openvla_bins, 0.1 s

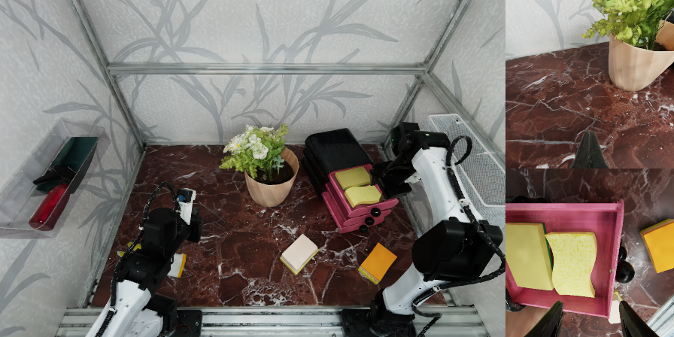R 389 70 799, -4 53 85, 25 83 -50, 54. L -168 128 771, 27 -38 88, 95 23 -20, 0. Camera 882, 0 -64 -77

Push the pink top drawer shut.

131 137 122 134 127 129 30 128 128 128 128 128 128 0
